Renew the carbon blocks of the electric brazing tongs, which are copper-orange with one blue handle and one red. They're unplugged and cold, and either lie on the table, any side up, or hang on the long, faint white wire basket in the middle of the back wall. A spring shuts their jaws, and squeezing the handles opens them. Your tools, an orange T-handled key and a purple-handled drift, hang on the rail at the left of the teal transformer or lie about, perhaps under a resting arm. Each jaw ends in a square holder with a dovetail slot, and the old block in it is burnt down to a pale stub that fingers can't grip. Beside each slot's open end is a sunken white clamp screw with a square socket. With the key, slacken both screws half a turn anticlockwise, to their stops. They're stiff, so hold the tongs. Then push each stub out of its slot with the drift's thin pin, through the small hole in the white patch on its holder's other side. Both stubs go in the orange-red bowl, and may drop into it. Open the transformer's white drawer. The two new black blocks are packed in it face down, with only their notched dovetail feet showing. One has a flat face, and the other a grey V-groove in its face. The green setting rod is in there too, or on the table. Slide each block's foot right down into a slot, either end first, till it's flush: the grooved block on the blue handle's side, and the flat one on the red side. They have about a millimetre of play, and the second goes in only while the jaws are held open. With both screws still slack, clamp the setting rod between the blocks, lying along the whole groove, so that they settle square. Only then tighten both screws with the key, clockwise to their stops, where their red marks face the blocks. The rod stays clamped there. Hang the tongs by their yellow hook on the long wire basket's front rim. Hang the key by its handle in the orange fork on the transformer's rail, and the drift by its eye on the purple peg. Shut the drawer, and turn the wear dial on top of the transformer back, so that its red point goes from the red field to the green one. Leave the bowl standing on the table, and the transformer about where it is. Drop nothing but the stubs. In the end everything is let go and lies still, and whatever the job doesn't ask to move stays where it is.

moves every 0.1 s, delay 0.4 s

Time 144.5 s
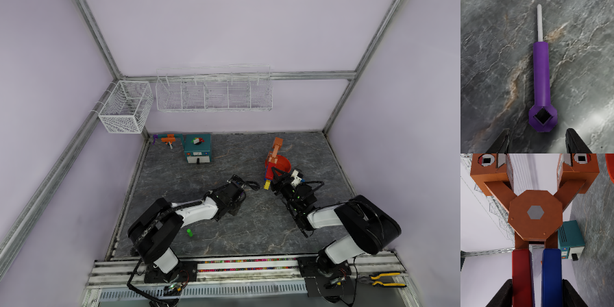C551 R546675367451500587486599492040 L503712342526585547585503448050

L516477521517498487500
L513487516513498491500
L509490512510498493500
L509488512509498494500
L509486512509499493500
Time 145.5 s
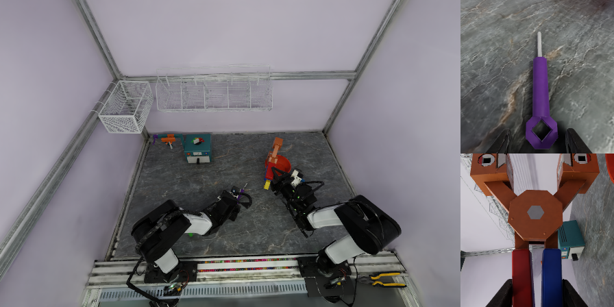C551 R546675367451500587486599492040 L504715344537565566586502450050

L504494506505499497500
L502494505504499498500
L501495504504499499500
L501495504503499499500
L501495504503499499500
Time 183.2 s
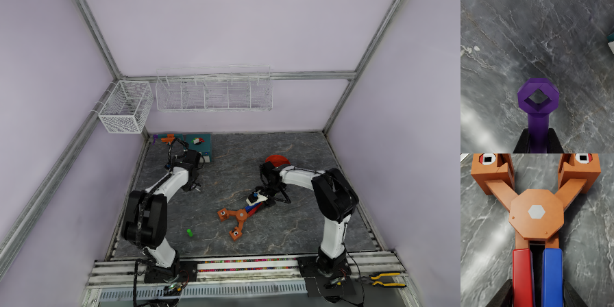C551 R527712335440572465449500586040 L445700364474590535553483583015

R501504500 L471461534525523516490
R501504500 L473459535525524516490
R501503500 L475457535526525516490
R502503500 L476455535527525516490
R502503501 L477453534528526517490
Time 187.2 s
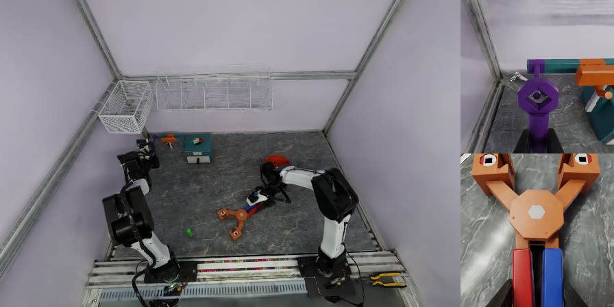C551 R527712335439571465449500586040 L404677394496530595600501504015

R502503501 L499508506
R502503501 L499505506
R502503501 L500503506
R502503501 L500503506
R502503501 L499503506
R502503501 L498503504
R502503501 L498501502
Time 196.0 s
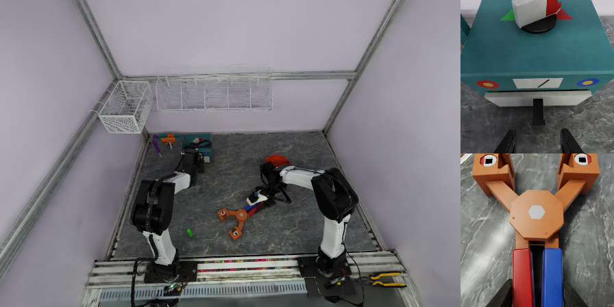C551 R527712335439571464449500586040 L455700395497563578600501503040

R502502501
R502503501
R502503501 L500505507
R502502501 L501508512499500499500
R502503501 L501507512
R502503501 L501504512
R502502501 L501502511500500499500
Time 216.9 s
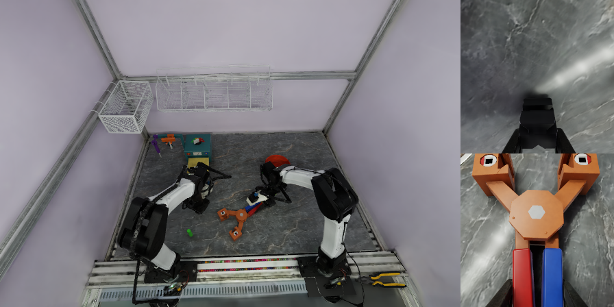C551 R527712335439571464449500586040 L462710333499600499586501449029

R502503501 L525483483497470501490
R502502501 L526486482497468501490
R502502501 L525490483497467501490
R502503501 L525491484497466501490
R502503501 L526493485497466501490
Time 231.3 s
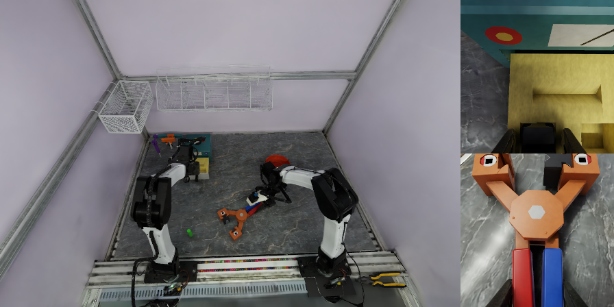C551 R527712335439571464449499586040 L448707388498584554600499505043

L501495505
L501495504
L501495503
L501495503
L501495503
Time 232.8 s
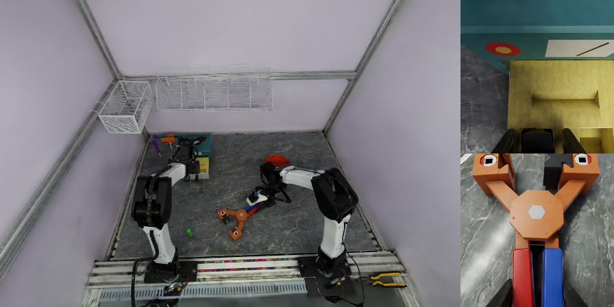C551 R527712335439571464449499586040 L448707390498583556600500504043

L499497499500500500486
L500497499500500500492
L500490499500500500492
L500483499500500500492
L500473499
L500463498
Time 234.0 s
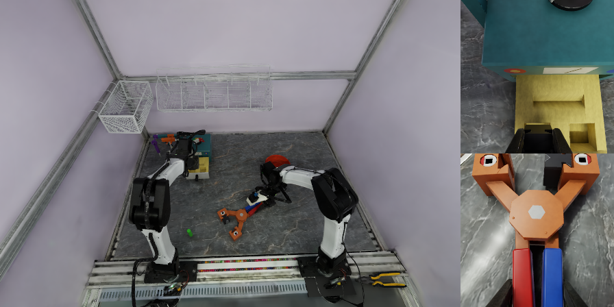C551 R527712335439571464449499586040 L448696392497582557600500504025

L509505438470514508490
L508507438470514509490
L507512439469514509490
L507515439469513509490
L505521440468513510490
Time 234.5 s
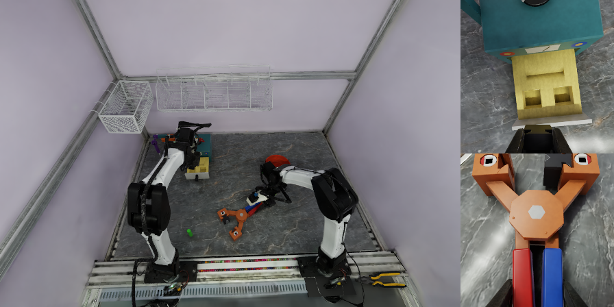C551 R527712335439571464449499586040 L452685382498591541599506491025

L504525439467513510490
L504526439467513511490
L503525440468513511490
L502526441469512511490
L500529441469512512490
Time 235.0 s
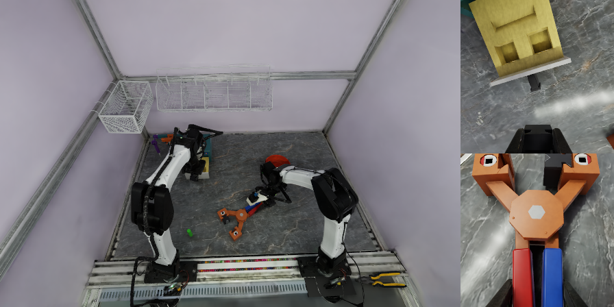C551 R527712335439571464449499586040 L458685366496599515596508472025

L494525449474508511490
L493529450474508511490
L492528454476507511490
L492529455476507511490
L492528459479506510490
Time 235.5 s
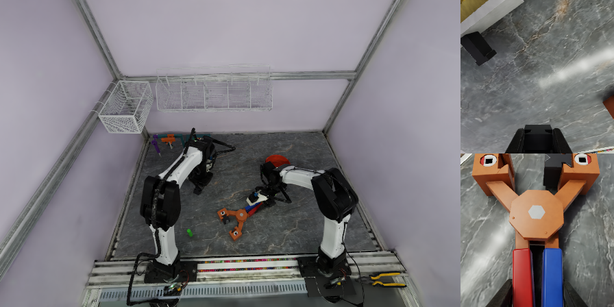C551 R527712335439571464449499586040 L464693352489599489589505454025

L490524465482504509490
L489520471485503508490
L489518476488502507490
L489517477489501507490
L489515478490501506490
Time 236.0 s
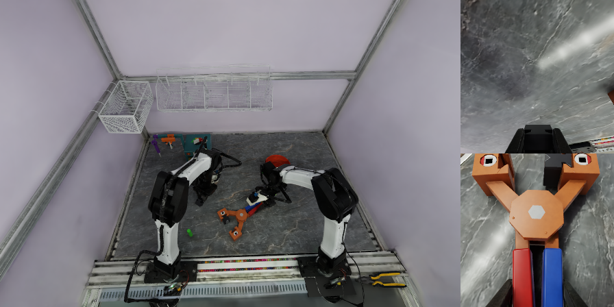C551 R527712335439571464449499586040 L466703343482595474584501446025

L488512479490501506490
L488512479489501507490
L488513479489500507490
L488513478489500507490
L488510477489500507490
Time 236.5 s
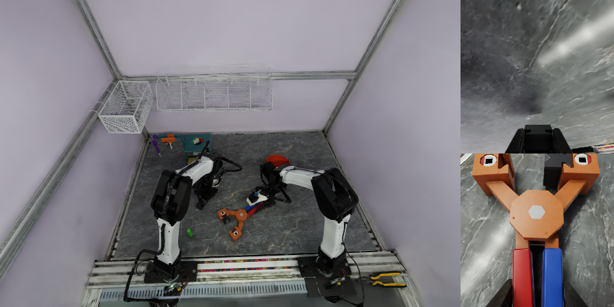C551 R527712335439571464449499586040 L466708342481594472583500444025

L487507477489500507490
L487505477489500507490
L487505477489500507490
L487504476489500507490
L487504476489500507490
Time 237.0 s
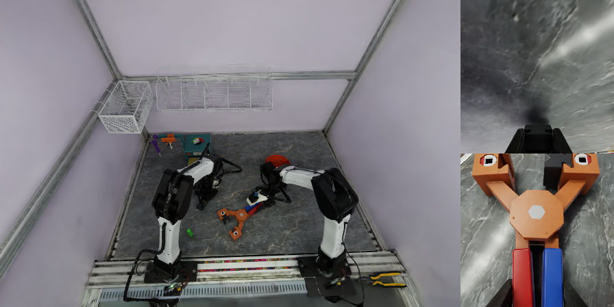C551 R527712335439571464449499586040 L467711342481594472583500444025

L488503478490500506490
L491502483492500505490
L494502489494500503490
L497501493496500502490
L498501495497500502490
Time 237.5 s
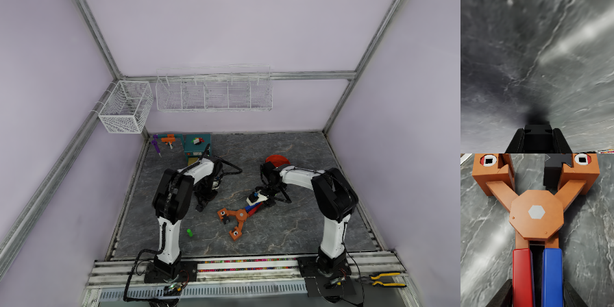C551 R527712335439571464449499586040 L465712340479593469583500444025

L499501497
hold
hold
hold
L501501501501500500532
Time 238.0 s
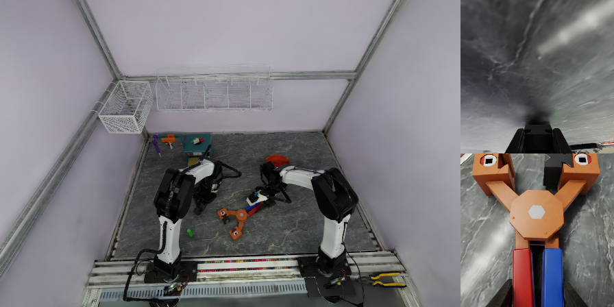C551 R527712335439571464449499586040 L464712336476590464583499444025

L500501501501500500532
L500500501502500499521
L501498503503499498500
L500495502509500494500
L499491500515500490500
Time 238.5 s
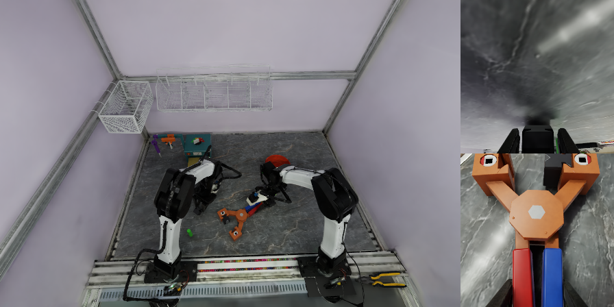C551 R527712335439571464449499586040 L463712336475589463582499443045

L498487499520500486500
L500484504525500482500
L501487508526501481500
L503490509525501481500
L506496512520502485500
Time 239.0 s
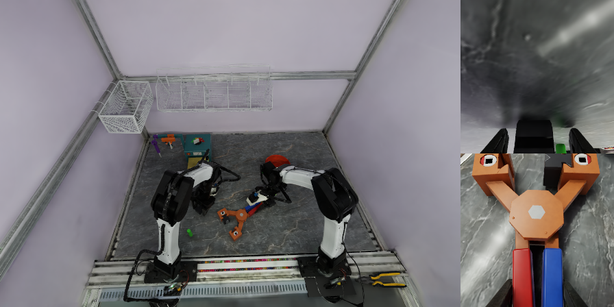C551 R527712335439571464449499586040 L462713333477592467582500443056

L508500514516502488500
L509501515511502491500
L507499513508502493500
L506495513507502494500
L505494512506502495500
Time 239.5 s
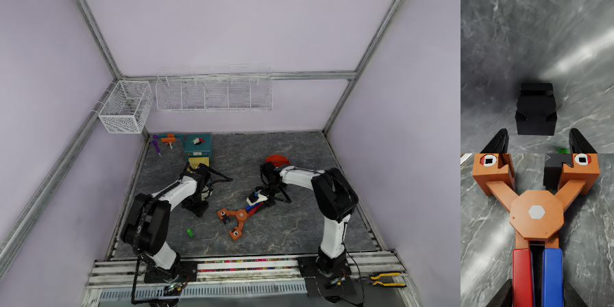C551 R527712335439571464449499586040 L460710330492599491583502445056

L505494510505502495500
L505494509505501496500
L504495508504501496500
L503496505503501498500
L502498503
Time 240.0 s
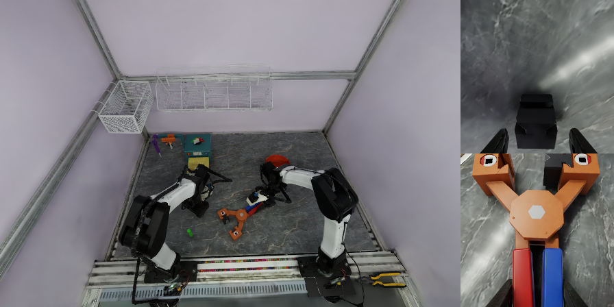C551 R527712335439571464449499586040 L460712331495600495583501444056

L501499502
hold
hold
hold
L502499502500500500462
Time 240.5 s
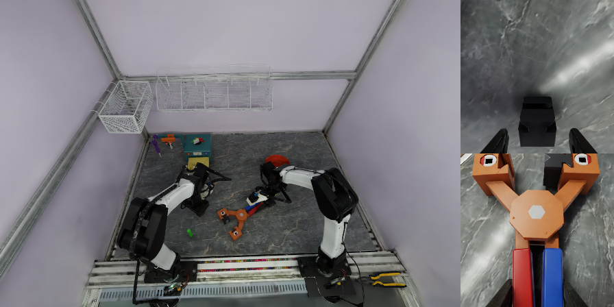C551 R527712335439571464449499586040 L461710332498600499582501443056

L503499504500500500462
L503499504500500500480
L502498503500500500490
L502492502499500500490
L502486501499501500490
L506479498499507500490
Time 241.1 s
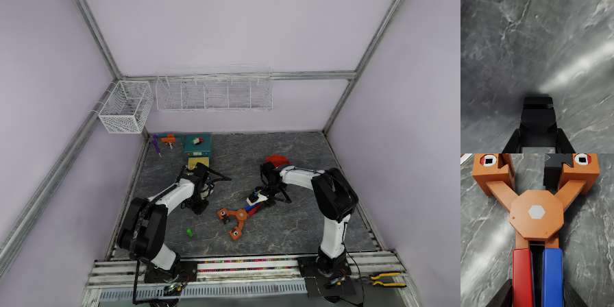C551 R527712335439571464449499586040 L461710333499600499582501443029

L508476492499512501490
L511477487499519501490
L514480485499524501490
L514484485498526501490
L514486485498528501490
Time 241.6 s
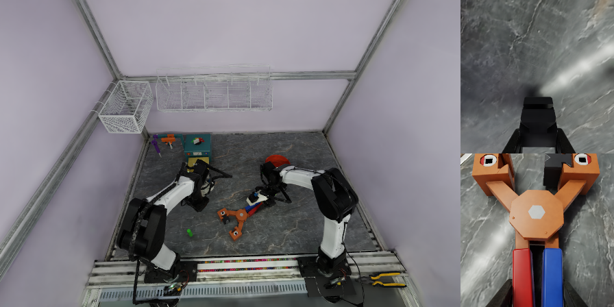C551 R527712335439571464449499586040 L462706335499600501581501441029

L515487487499528501490
L516487487499529501490
L516487489500529501490
L516488489500528501490
L516489489500528501490
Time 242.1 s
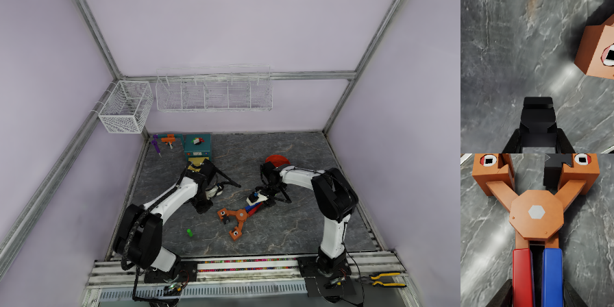C551 R527712335439571464449499586040 L468700331500600501560501420029

L516489489500528501490
L516489490500529501490
L515490490500529501490
L515491490500529501490
L515492489500528501490
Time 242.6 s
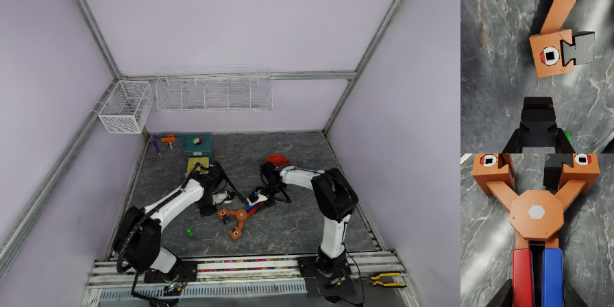C551 R527712335439571464449499586040 L476696327500600501528501404029

L516493490500528501490
L516494490500529502490
L516495490500529502490
L516497490499529502490
L515499490499528503490
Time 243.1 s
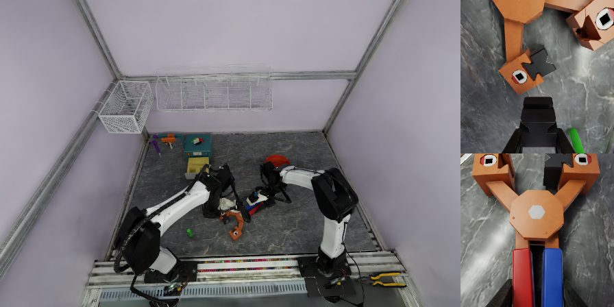C551 R527712335439571464449499586040 L483693324501600502493502400029

L515500491499528503490
L516501490499529503490
L515501490499529503490
L516503490499529503490
L515505490500529503490
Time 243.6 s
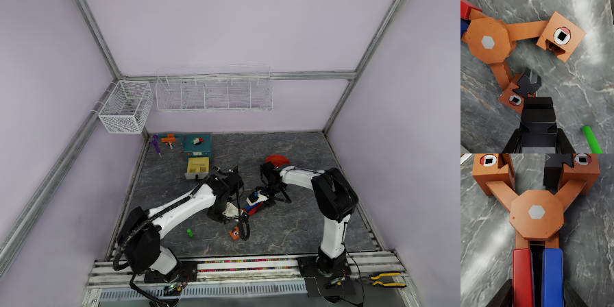C551 R527712335439571464449499586040 L490691320503600502458503409029

L513510492500524503490
L510513495500519502490
L507512499500513502490
L503514500500508502490
L500516499499504503490
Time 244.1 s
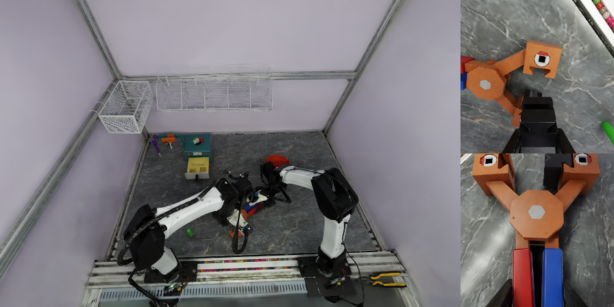C551 R527712335439571464449499586040 L497691317502600501429502429029

L499518498499503503490
L498516497499502503490
L498516497499501503490
L499515498499501503490
L499515498499501503490
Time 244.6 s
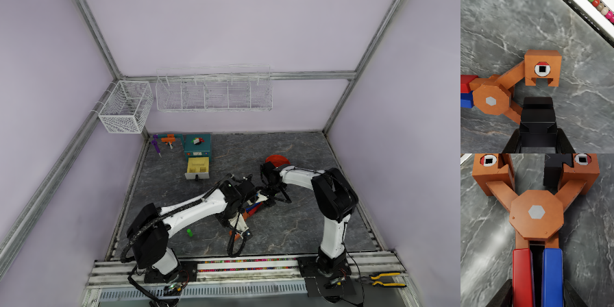C551 R527712335439571464449499586040 L500694316503600501421503439029

L499513498499501503490
L498511497499501503490
L497509497499501503490
L497509497499501503490
L497509497499501504490
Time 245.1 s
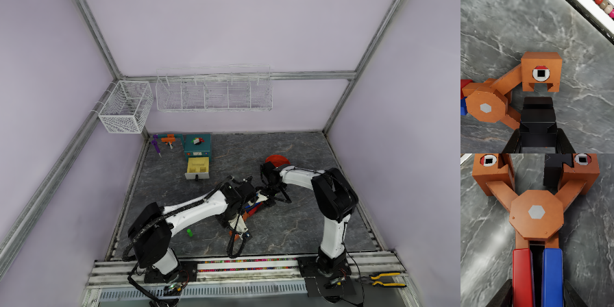C551 R527712335439571464449499586040 L500697316503600501420503439029

L497508497499501504490
L497507497499500503490
L497505499
L498502500
hold
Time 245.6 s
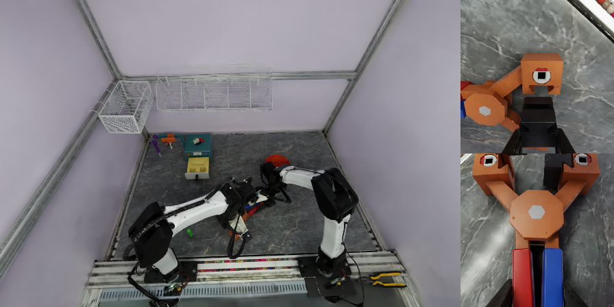C551 R527712335439571464449499586040 L500698316503600501420503440029

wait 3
L501502500499500501490
L502504499
L502503499
L503500500
L503499500500501500490
L502500500
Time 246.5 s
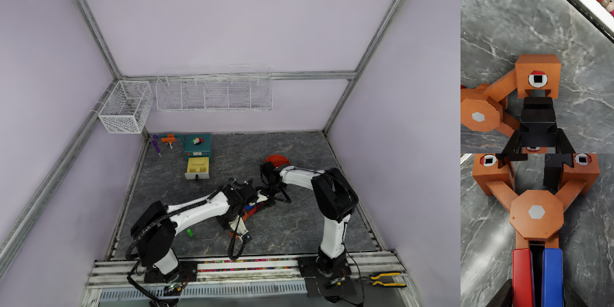C551 R527712335439571464449499586040 L500700316500600500420500440029

L502501500499500501490
L502501501
L502502500
L501503500499500502490
L500504499
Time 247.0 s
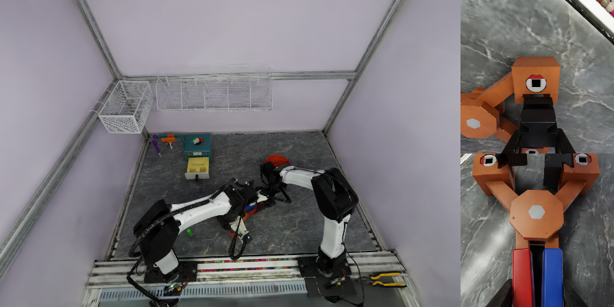C551 R527712335439571464449499586040 L500701315499600499420498441029

L499504499498500503490
L499502499
hold
L499497499
L499497499
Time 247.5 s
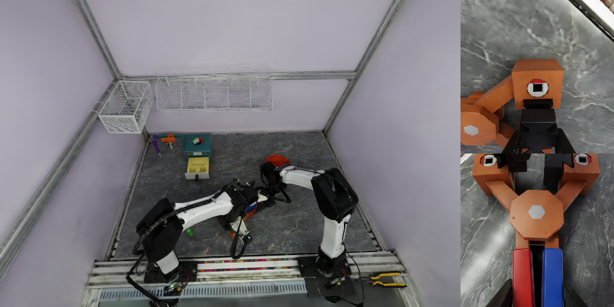C551 R527712335439571464449499586040 L500703315498600498419497441029

L499496499
L499497499
L499497499
L499498499
hold
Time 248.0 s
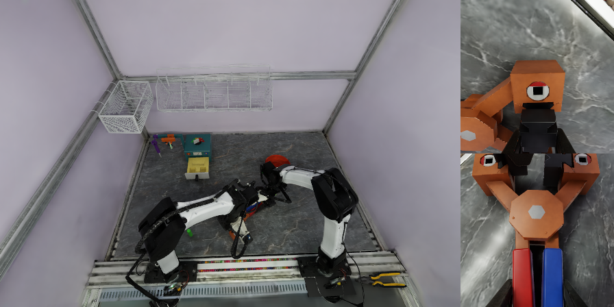C551 R527712335439571464449499586040 L500704315497600498419496441029

hold
hold
hold
hold
hold
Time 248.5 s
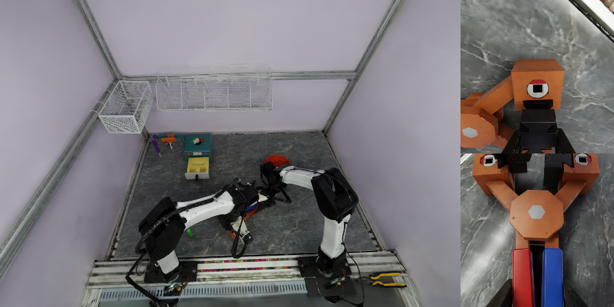C551 R527712335439571464449499586040 L500703315496600497419495441029

L499503499501500498490
L499506500502500496490
L499509500502500496490
L499510500502500495490
L499509500502500496490
L499508499502501497490
L500506499
L499507500
L499508500
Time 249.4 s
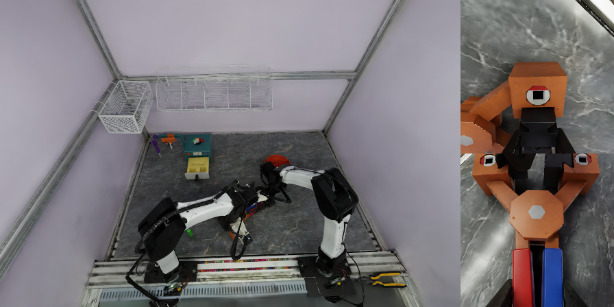C551 R527712335439571464449499586040 L500706315498600498419497441029

L499508500
L499507500
L499507500
L499506500
L499505500
